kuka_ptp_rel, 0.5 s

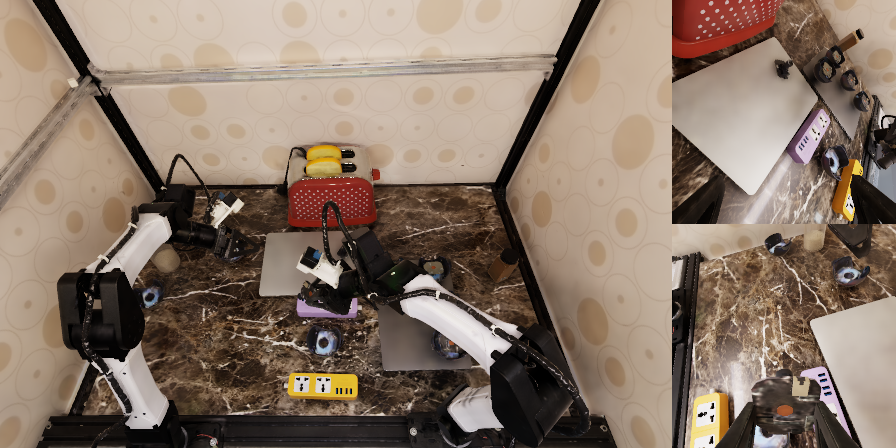R joints 36 80 57 -23 -33 -20, 254 -15 185, 16 78 -60, 95 -30 -13, 41. L joints -5 112 92 -56 54 26, 404 151 170, 9 -82 -57, -62 -49 61, 92. Camera -110 -72 903, 61 0 -79, -4 -100 -3

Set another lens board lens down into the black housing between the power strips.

R: PTP_REL {A1 7.68, A2 8.03, A3 10.81, A4 -18.25, A5 14.09, A6 -1.73}
R: GRIP(30.7)
L: PTP_REL {A1 -0.20, A2 11.62, A3 18.26, A4 -10.42, A5 -16.02, A6 14.18}
L: GRIP(92.3)
